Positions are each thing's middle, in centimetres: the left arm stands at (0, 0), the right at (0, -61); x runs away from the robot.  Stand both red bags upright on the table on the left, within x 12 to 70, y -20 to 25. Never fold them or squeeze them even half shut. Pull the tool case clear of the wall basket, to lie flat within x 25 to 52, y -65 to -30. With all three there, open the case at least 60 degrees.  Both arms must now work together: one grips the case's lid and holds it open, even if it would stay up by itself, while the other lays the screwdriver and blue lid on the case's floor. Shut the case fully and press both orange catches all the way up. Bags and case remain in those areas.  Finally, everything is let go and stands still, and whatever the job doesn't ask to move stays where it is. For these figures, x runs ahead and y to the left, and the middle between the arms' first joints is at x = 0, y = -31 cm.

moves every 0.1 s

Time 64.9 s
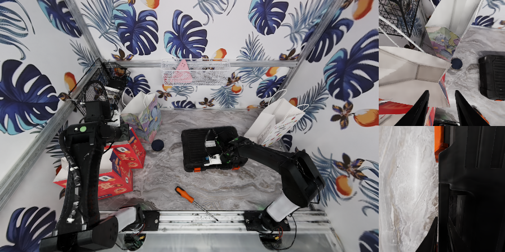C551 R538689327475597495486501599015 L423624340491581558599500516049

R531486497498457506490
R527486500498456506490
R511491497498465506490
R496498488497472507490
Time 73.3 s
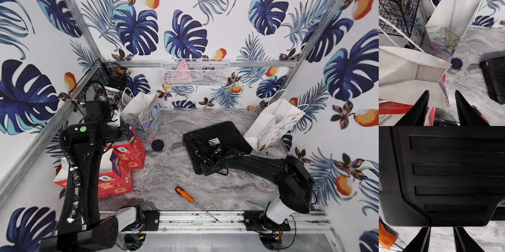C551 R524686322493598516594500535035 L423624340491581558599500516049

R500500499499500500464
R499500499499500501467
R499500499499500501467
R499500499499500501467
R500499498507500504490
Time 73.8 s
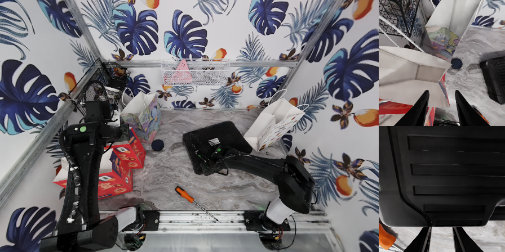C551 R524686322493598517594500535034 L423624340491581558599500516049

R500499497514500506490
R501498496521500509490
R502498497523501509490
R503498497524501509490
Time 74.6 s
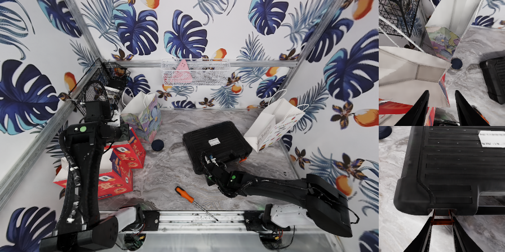C551 R525685320477577559593501536034 L423624340491581558599500516049

R503498495523501509490
R504498495524501509490
R504498494524501509490
R503498495516501507515
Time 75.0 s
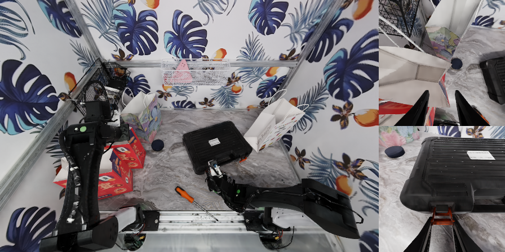C551 R525685319471560575593501536034 L423624340491581558599500516049

R502498497509501504515
R501498499504501502514
R497492502504501503500
R495489503504501504500
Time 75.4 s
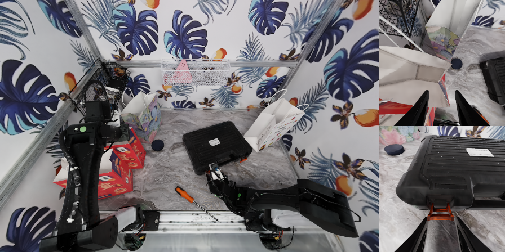C551 R527687317471557577593499536047 L423624340491581558599500516049

R496489502504501504500
R499480495504501503500
R503471488503501503500
R510466487500504507500
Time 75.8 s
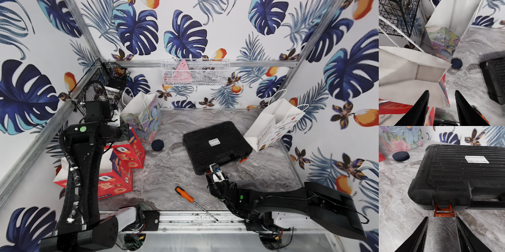C551 R526682315468553579593502537047 L423624340491581558599500516049

R517467492497508510500
R519480499495510510507 L513506496499502500500
R517490503494510510507 L526512492497505500500
R515497506493509510500 L537517488497507500500
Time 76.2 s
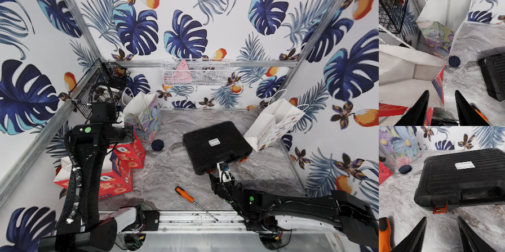C551 R530674314467550580594515529054 L429627339494583556599500511049

R511499505494507508500 L526511489499504501500
R510499504494506509500 L523510489499502501506
R510501503494505510500 L524511490499502501506
R512501505493506512500 L531516489498503501500
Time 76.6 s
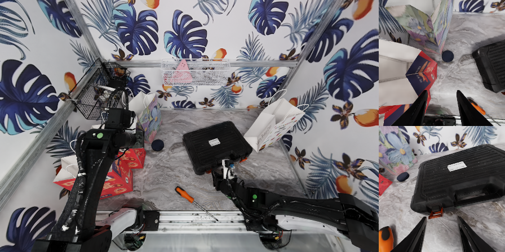C551 R534672317469550581595525521054 L440632335498585553600501502054

R508502503494504510500 L523512491
R506501503494504511508 L521511493500501501500
R506500503494504512508 L523512494500501501500
R508498505494506514500 L531517492499504501500
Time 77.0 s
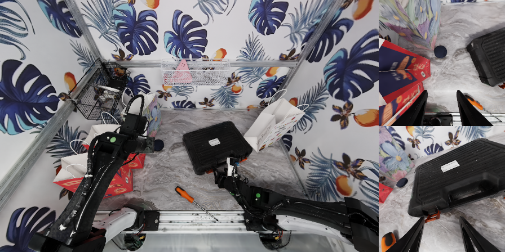C551 R537672318470550581593535513061 L450637332501586550600502495054

R505497503495504512500 L523512494
R504498503495503512500 L522513495499502501506
R505499503494504512500 L524515496499502501506
R507498505494505514500 L532521495497505501500
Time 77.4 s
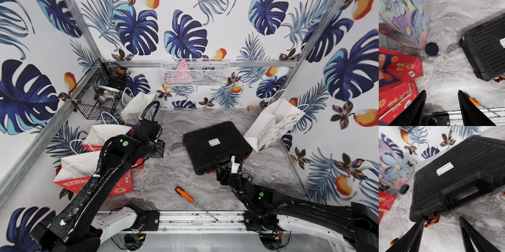C551 R540672320469549582589544507061 L458641329504587549599502489059

R504498503495503512500 L523518497497503501500
R505498503495503512507 L522518499497502501500
R505498503495504513507 L525519499498503501500
R507496505495505515500 L533524497497506502500
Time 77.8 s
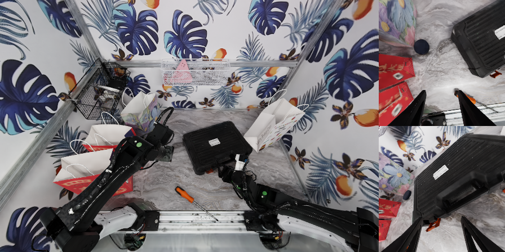C551 R542670322469548582584555499068 L467647328507589545598501482059

R504498503495503512500 L524519498497504502500
R504497503495503512505 L524518499497503501506
R504497503495504513505 L526519499498504501506
R506496505495505515500 L532523497497506501500
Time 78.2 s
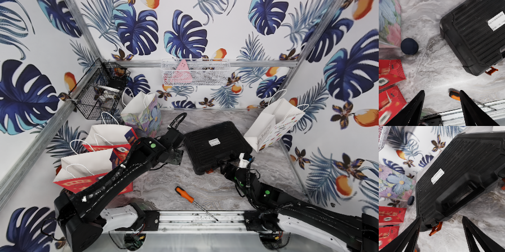C551 R546669324470547583575565490072 L479654326510591540596501473064

R507497505494506516500 L535527495496506502500
R508497506494506517500 L535526495496505501500
R506496505494505517500 L534524495496504500500
R506496505494505517508 L534524494496504500505
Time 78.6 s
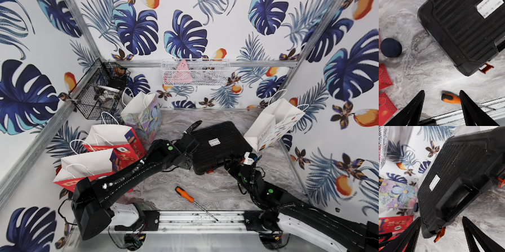C551 R550668327471546584563575481074 L490662324511593535594502465065

R505496505494505518508 L535525493495504500505
R505496504494504517500 L533522493496503500500
R505495505495505517500 L534520493496503499500
R505495505495505518500 L537518494497503498500
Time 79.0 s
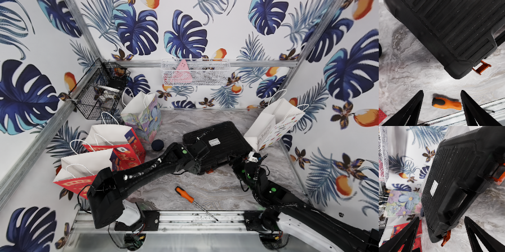C551 R553667330471546584549582472080 L500671321511595529592502460069

R504495505495504517500 L536515496497502498500
R506493506495506519507 L525508498
R507491507495507521507 L513502500
R505493512495507521507 L505497501
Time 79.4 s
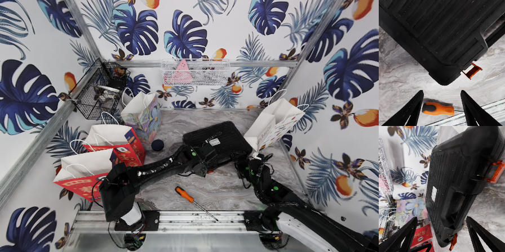C551 R558667332472546584532587463087 L507674320512595527591500458069

R502495515496505519500 L503496501
R497496516497503517500 L502497501
R494493511499500512500 L502497501
R491492509501498509500 L502498501
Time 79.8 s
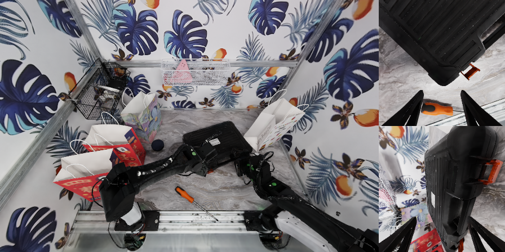C551 R560670335473548583519588456089 L507674320513595528591500459069

R491489510504497507500
R491492511503498505500
R492493511503498504500 L498502499
R492493511503498503500 L498502499
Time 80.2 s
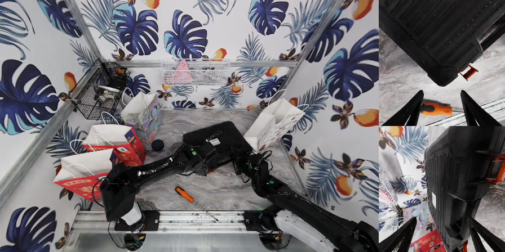C551 R558671338471547583516588456089 L508673320513595528591499459069

R492492511503498503500 L498501499
R493490509503498503500
R494487507504498503500
R495486506504498503500
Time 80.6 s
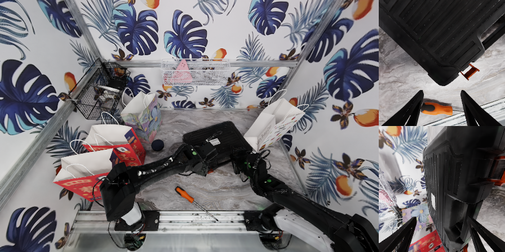C551 R557672339471547583516588456089 L507673320513595527591499459069

R495486505504498503500
R496488505503497503500
R496488505503497502500
R496489504503498502500
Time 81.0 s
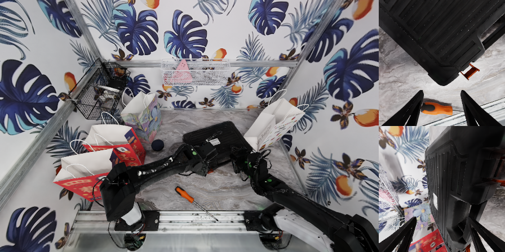C551 R557670340470545584515589457089 L507673320513595527591500459069

R496492502502498501500
R498496501
hold
hold
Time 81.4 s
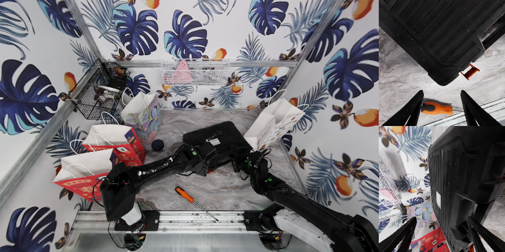C551 R556668340468544584514590459089 L507673320513595527591500459069

hold
hold
hold
R501508499 L503511500
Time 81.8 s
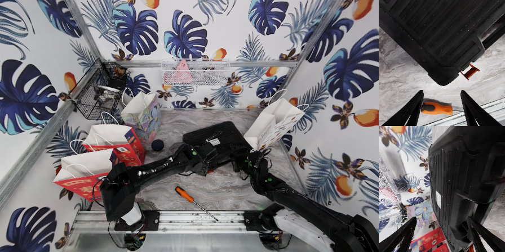C551 R556668340468544584515590459089 L507674320513595527591500459069

R501515499 L506523501500502500500
R502521498 L506531501
R503528495 L504535499
R504528493 L503532499
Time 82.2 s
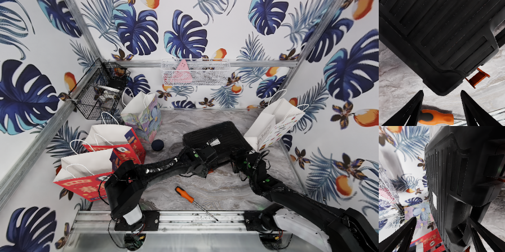C551 R556673340468544584515590459089 L508681320511596526591500459069

R503523493 L504527500
R503517494 L503519500
R504522491 L503512500
R505526489497501498500 L502507500
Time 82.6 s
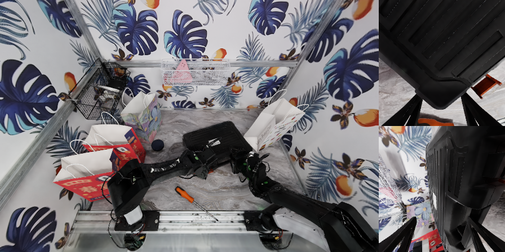C551 R556674340467540586513592463089 L509686320512596527591500459069

R506530487495501498500 L501506499
R506530487494501497500 L499507498
R507533486492501496500 L498507497
R508536485491501496500 L498506497
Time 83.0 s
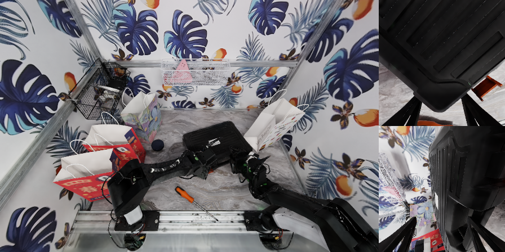C551 R556674341466534588511594467089 L509686321513595527591499459069

R509539484490501495500 L499504498
R509542482489501495500
R508543481488501494500
R508542481487501494500
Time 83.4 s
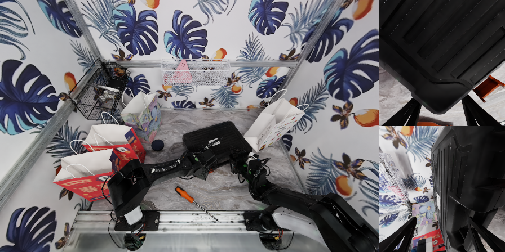C551 R556673341466530589509595471089 L509687320513595527591499458069

R510542482486501493500
R510542482485501493500
R510543482485501493500
R509543481485501493500
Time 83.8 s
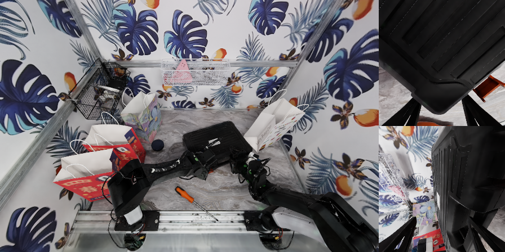C551 R556673341466529589509596472089 L509687320513595527591499458069

R509542482485501493500
R509541483485501493500
R509541483484501493500
R509541483484501493500
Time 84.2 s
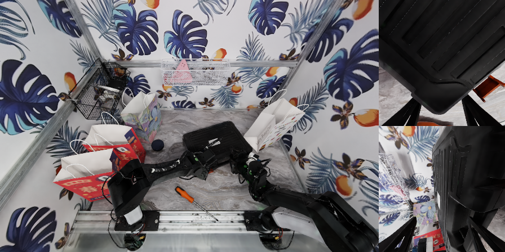C551 R556673341466528590509596473089 L509687320513595527591499458069

R509542483484501492500 L503500505500500500495
R509541484484501492500 L507500510500500500495
R509541484484501492500 L510499515500500500489
R509542483484501492500 L514495518501500499492
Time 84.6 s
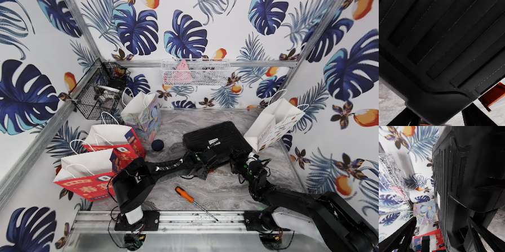C551 R556673341466528590509596473089 L509690321510596525590502457059

R509542483484501492500 L514490521502499497486
R509541483484501492500 L520488525503500495490
R509541483484501492500 L524486529504500493484
R509541484484501492500 L529484532506501491489
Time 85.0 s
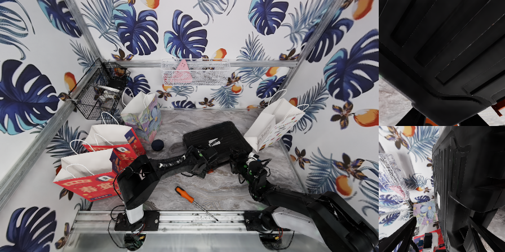C551 R556673341466528590509596473089 L507690321502598519590506458045

R509541483484501493500 L531485533508501489491
R508541483484500493500 L532485534510500487494
R508542483484500493500 L532485535512499486495
R508541483484500493500 L532485535512499485495
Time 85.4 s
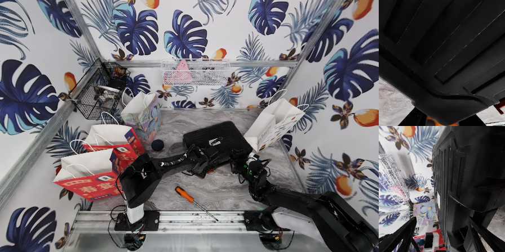C551 R556673341466528590509596473089 L507690320501599516590507457043

R508542483484500493500 L532479536512499485505
R507542483484500493500 L532472537512499485500
R507542483484500493500 L532466538513499485500
R507541483484500493500 L532460539514499485500
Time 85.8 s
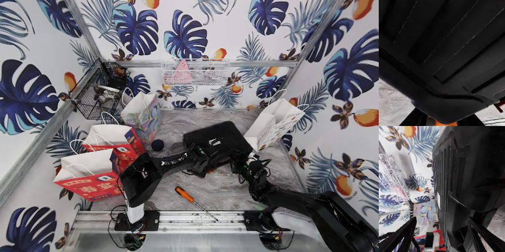C551 R556673341466528590508596473089 L507689320500599514590506456041

R508541483484500493500 L532454540515498485500
R508541483483500493500 L533449541516498484500
R507542483483500493500 L533448542516498484500
R507542483483500493500 L533447542517498483500
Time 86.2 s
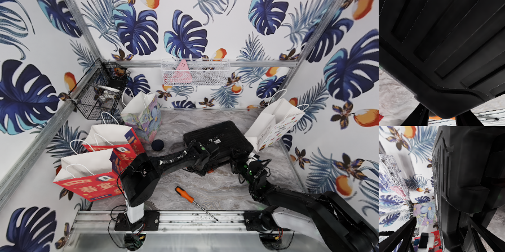C551 R557673341467528590508596473089 L507684321499599512589506456039

R507541483483500493500 L533446542517498483500
R507542483483500493500 L532446541517498483500
R506542483483499493500 L532452540517499483500
R506541483483499493500 L532459539517499483500
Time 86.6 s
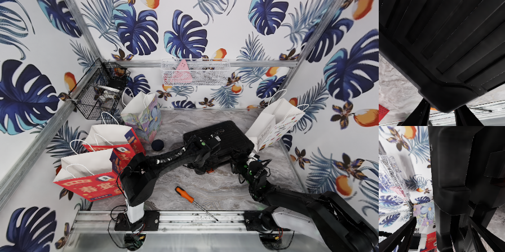C551 R557673341467528590508596473089 L507678322499599511590506456039

R506542483483499493500 L532465538518499483500
R506542483483499493500 L532466537518499483500
R506542483483499493500 L532466537518499483500
R506542483483499493500 L532466537518499483500
R506542482483499493500 L532466537518499483500
R506542483483499493500 L532466537518499483500
R503538489483499493500 L532466537518499483500
R501533496483499493500 L532466537518499483500
R498529501483499493500 L532466537518499483500
